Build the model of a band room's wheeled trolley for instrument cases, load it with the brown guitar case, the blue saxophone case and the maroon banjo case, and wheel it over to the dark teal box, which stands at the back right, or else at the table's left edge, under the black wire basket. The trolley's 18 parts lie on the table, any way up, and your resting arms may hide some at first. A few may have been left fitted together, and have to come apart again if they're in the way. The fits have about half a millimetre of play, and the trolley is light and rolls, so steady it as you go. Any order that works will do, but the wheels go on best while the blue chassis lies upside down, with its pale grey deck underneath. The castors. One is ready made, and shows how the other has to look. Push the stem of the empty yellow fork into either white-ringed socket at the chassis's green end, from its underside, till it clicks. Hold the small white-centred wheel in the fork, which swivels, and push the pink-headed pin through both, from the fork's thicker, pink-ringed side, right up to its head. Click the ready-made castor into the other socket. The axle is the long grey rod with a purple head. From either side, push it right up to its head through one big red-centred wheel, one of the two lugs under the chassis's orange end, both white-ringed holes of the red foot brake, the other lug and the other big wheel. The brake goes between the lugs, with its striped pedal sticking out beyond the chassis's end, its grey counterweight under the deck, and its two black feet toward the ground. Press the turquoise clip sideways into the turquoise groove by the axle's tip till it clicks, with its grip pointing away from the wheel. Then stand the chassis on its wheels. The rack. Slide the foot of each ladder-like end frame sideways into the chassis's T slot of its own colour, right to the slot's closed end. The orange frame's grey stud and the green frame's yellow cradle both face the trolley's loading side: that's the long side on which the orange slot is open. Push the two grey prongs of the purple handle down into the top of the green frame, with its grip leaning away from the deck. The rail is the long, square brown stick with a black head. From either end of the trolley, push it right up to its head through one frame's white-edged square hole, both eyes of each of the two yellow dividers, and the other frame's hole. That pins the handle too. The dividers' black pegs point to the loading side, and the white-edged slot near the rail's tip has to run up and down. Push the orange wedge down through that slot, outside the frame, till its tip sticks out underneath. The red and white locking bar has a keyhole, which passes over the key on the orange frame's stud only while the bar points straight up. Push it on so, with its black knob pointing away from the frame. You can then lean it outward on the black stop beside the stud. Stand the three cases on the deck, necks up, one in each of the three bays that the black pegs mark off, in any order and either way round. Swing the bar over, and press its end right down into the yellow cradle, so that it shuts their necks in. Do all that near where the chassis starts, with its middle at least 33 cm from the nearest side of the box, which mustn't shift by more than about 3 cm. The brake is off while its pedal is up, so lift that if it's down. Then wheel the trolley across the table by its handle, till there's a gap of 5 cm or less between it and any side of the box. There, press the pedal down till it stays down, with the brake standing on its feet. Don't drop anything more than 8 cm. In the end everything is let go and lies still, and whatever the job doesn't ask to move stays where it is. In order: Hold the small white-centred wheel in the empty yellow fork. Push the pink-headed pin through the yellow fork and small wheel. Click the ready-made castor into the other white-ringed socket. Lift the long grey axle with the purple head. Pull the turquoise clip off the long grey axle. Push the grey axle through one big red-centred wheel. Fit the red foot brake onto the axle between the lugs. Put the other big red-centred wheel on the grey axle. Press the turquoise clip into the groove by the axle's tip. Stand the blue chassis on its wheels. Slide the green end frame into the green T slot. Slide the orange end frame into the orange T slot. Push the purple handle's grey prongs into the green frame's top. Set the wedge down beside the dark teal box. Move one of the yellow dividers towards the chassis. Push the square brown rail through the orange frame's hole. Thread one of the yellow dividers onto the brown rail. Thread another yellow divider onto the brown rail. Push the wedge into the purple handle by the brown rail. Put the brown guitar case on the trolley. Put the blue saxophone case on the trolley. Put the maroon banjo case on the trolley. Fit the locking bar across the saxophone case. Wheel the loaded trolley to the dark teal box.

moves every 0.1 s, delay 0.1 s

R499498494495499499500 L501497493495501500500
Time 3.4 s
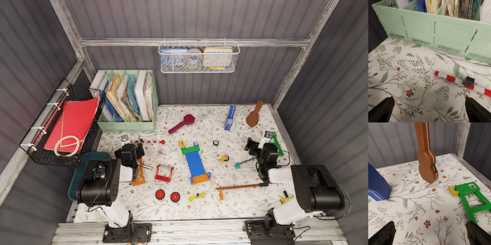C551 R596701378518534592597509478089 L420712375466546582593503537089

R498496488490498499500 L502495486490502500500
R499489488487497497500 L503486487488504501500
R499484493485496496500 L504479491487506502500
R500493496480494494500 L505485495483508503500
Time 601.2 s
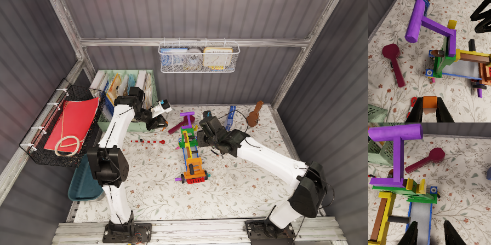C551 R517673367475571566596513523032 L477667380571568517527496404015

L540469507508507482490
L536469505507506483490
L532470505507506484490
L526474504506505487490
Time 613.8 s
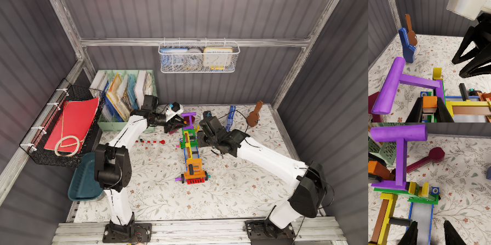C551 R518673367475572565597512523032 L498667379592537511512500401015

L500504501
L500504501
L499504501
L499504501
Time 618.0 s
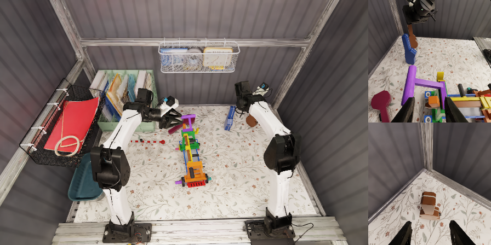C551 R596670416566553553562501421046 L493657379592537510511500401037

R507504504501505498500
R506505504500505498500
R506508503499504498500
R506509503499504498500
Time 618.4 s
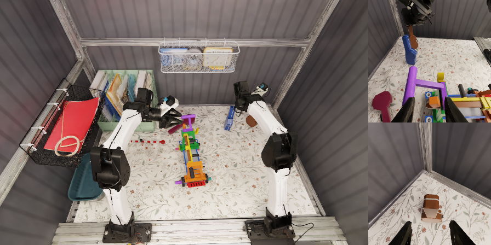C551 R596671419568551552559503419046 L493657379592537511511500401037

R506509502499504498500
R506505501500504498500
R505502499500503498500
R505501497499503498500
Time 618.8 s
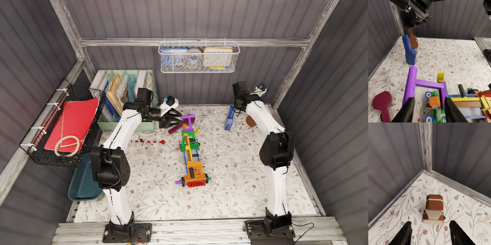C551 R596674420569551551558502419046 L493657379592537511511500401037

R505500497499502498500
R505501498
R504501498
R504501498
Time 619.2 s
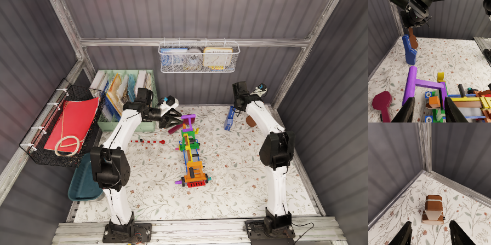C551 R597673419570551550558502418046 L493657379592537511511500401037

R503502498
R502502499
hold
hold
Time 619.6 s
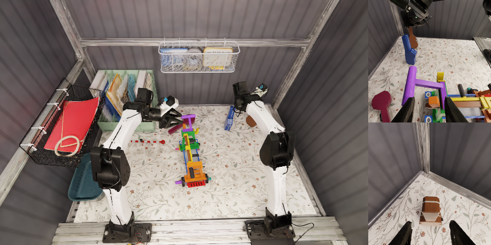C551 R598673419571550549557501418046 L493657379592537510511500401037

hold
hold
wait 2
R503503503501502501500
R507506506501503501500
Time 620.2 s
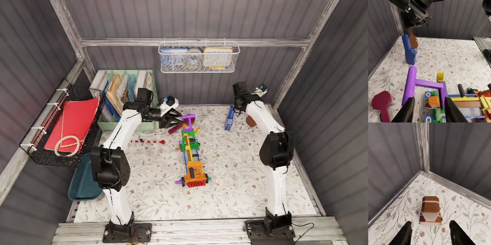C551 R598674419571550549556500417046 L493657379592537510511500401037

R511508510501503501500
R512509510
R510506509
R506502508
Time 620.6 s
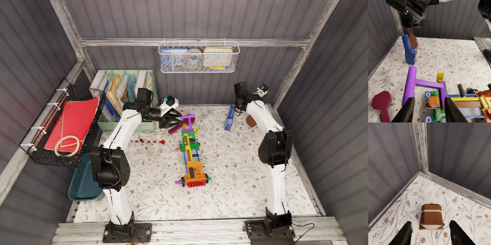C551 R601677422573550547554501416046 L493657379592537510511500401037

R503501507
R503501506
R504503506501499500500
R505505506
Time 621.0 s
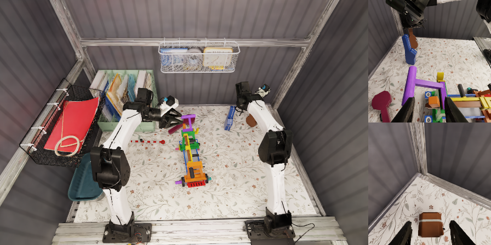C551 R604677423573550546552502415046 L493657379592537510511500401037

R505508506
R502508504
R500508503498498500500
R498507503498498500500
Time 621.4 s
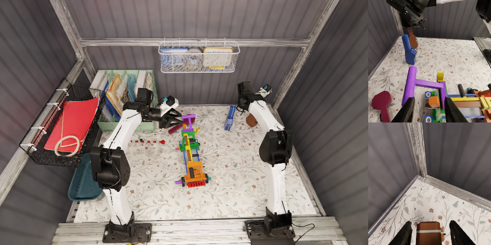C551 R606678424574549546551503414046 L493657379592537510511500401037

R497506503498498500500
R497504503498498500500
R497501502
R497499502
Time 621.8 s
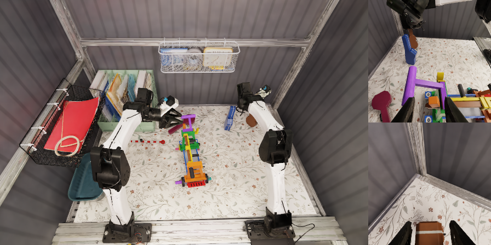C551 R606679424574550545551502414047 L493657379592537510511500401037

R497499501
R498499501
hold
hold
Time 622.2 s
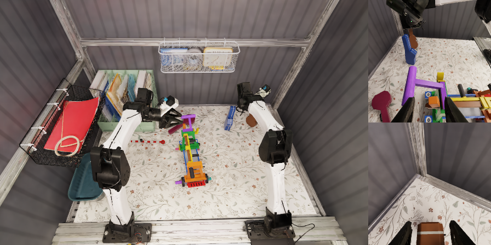C551 R606679424574549546552501415047 L493657379592537510511500401037

hold
hold
hold
hold
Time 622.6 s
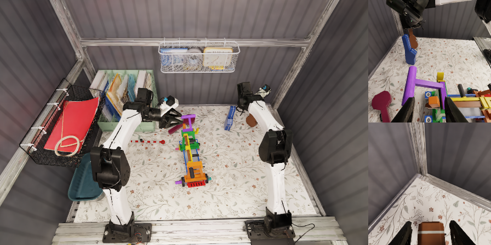C551 R605679424573550546553501415047 L493657379592537510511500401037

hold
R500500500500500500460
R500500500500500500460
R500500500500500500474
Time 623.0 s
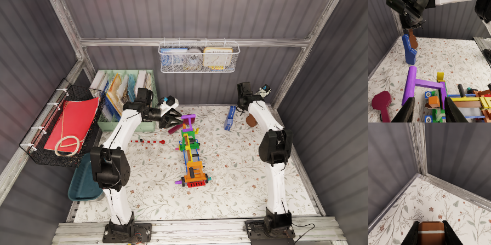C551 R605679424573550546553501415026 L493657379592537510511500401037

R500500500500500500476
R500500500500500500476
R500500500500500500476
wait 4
R500494499498499500490 L495508493500501503500
R500488497496499500490 L489516487501502507500
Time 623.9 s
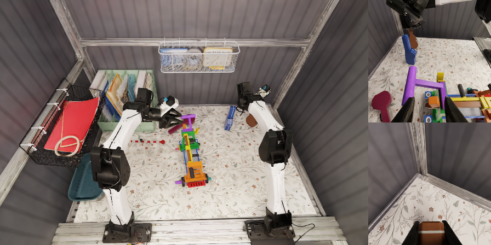C551 R605679424573550546553501415025 L493657379592537510511500401037

R491476496499496500490 L482526482501502509500
R483468494501493501490 L475533478501501511500
R484473493501493501490 L478530481500500509500
R475464487503490501490 L481533484501500508500
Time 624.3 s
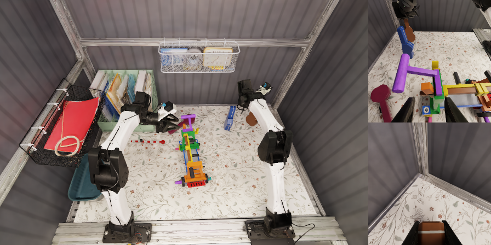C551 R603676424571552547556499417025 L488664374590544510509503400037

R470457480506488502490 L484537485501501507500
R470454480508488502490 L486539487501501506500
R471457477509488502490 L487541487499500505500
R474464475509488502490 L489542485498500504500
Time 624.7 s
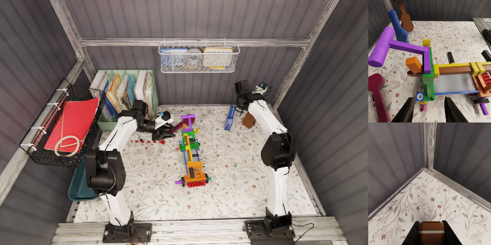C551 R595669418564553555565499424025 L484674369587548508508502400037

R475475468506488502490 L490543481496500503500
R480478477506490502490 L492534485497500503500
R480479476507490502490 L494520492
R480483471506490502490 L497509497
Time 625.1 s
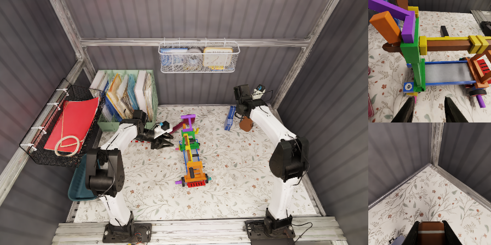C551 R589668409558555560573498431025 L482684365586550505507498400037

R479488462504488502490 L497505498
R483483473505491502490 L497505497
R480482475506490502490 L497506496
R478485474506489502490 L497506496
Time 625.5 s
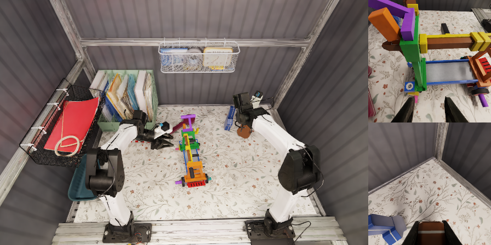C551 R583668399551556565580498440025 L482684365586550506507500400037

R474492466503487501490 L497505496
R469487466504486502490 L498503497
R466482470505485502490 L499501498
R465482471505485503490
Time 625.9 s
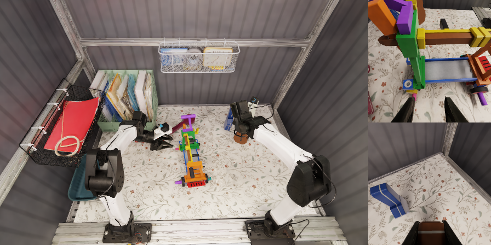C551 R574668388541557571587496452025 L481685364586551506508499400037

R465484471504484502490
R465485471504484502490
R466486472504484502490
R463485475504482503490
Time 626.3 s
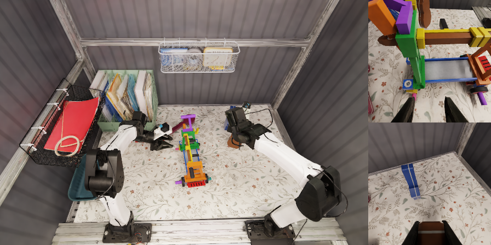C551 R562666379528557577595497467025 L481685364586551506508499400037

R461485479504481503490
R465486484504483503490
R462486489504483503490
R459485493504483503490
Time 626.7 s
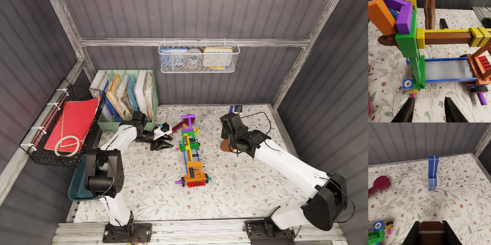C551 R551665373514558580599497485025 L481685364586551506508499400037

R460484496504484503490
R457480500505484504490
R456479503506486504490
R461482504505488504490
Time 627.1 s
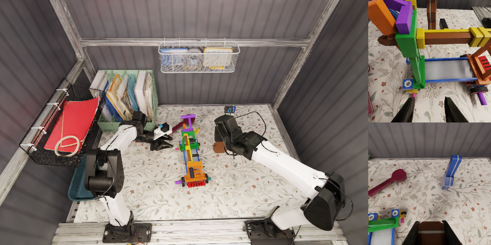C551 R539663372501558582600497501025 L481685364586551506508499400037

R464484502505490504490
R469485501505492504490
R472485501505494504490
R477485501505495505490
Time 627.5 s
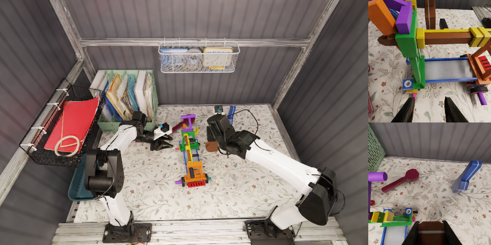C551 R530662372494558582599497510025 L481685364586551506508499400037

R481487501505497505490
R483488501505498505490
R483488501505498504490
R484488501505499504490
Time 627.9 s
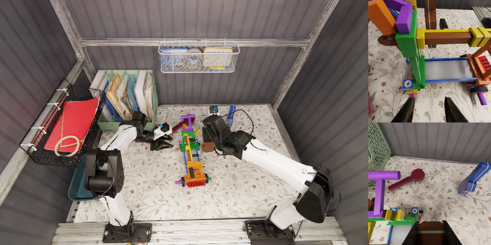C551 R526662371492557581599497513025 L481685364586551506508499400037

R486487501505499505490
R487486502505500505490
R489486502505500505490
R492486503505501505490
